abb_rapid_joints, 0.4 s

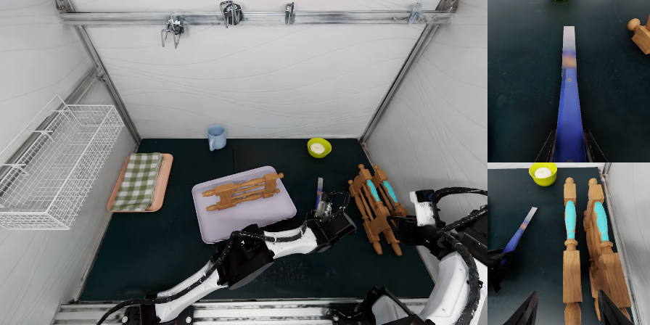R joints -52 51 45 -49 -37 -39, 221 -415 186, 75 2 -66, 1 -100 -2, 58. L joints -69 149 118 -18 -38 -37, 324 -236 26, 77 -25 -59, -30 -96 2, 26. Camera -58 59 795, 64 -1 -77, -2 -100 0
T_ROB_R: MoveAbsJ [-51.7,51.2,45.0,-48.9,-37.4,-39.1], vmax, fine, tool0;
T_ROB_R: g_MoveTo 57.8;
T_ROB_L: MoveAbsJ [-69.4,149.0,118.0,-17.5,-38.5,-37.1], vmax, fine, tool0;
T_ROB_L: g_MoveTo 26.2;

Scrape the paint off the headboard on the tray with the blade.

T_ROB_R: MoveAbsJ [-52.0,51.3,45.1,-48.1,-37.2,-39.5], vmax, fine, tool0;
T_ROB_R: g_MoveTo 58.2;
T_ROB_L: MoveAbsJ [-69.3,151.0,118.1,-16.4,-42.5,-36.8], vmax, fine, tool0;
T_ROB_L: g_MoveTo 16.4;
